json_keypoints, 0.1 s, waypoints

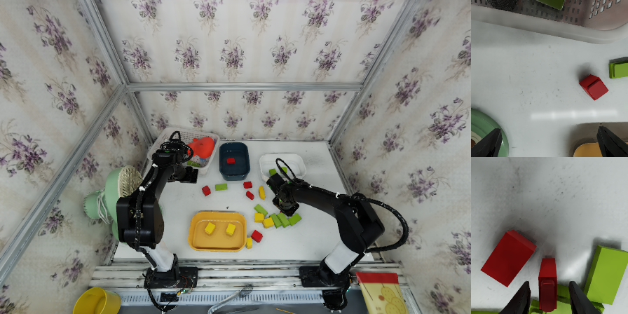R 274 -182 40, 19 -18 -97, -72 -69 -1, 36. L 369 287 141, 26 -1 -97, -5 -100 0, 89. Camera -123 64 889, 64 -1 -77, -1 -100 1
{"right": {"points": [252.0, -159.9, 155.4, 294.4, -162.4, 39.8, 254.0, -201.3, 39.4]}, "left": {"points": [338.1, 288.0, 256.8, 366.2, 232.1, 140.7, 371.5, 341.4, 140.9]}}

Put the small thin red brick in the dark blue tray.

{"right": {"points": [254.6, -160.6, 147.9, 295.2, -163.1, 31.7, 255.9, -202.3, 32.0]}, "left": {"points": [337.8, 288.6, 257.1, 366.0, 232.8, 141.1, 371.4, 342.0, 141.3]}}
